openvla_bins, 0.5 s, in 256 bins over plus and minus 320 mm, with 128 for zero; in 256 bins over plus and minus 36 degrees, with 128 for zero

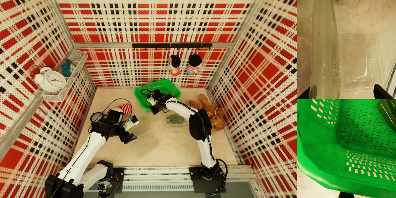R 43 90 958, -26 35 90, 78 -48 41, 0. L -100 211 748, 59 33 74, 50 57 -65, 75. Camera 880, 1 -64 -77

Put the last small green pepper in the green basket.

131 127 120 127 119 119 0 142 147 119 139 103 149 248
